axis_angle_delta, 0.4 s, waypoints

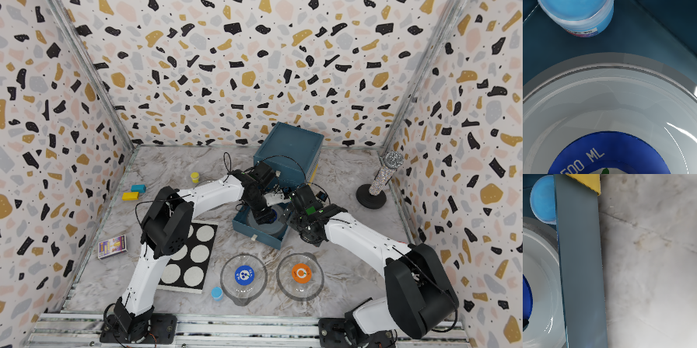R 294 -157 87, 44 12 -89, -44 -83 -33, 93. L 363 -56 45, 12 -36 -93, -95 -31 -1, 62. Camera -139 -43 866, 64 1 -77, 2 -100 0

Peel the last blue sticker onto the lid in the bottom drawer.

right position: 0.0 0.0 0.0; gripper: 9.4
left position: -0.1 0.4 -1.0; rotation: 0.65 0.19 0.74 1.2; gripper: 5.6
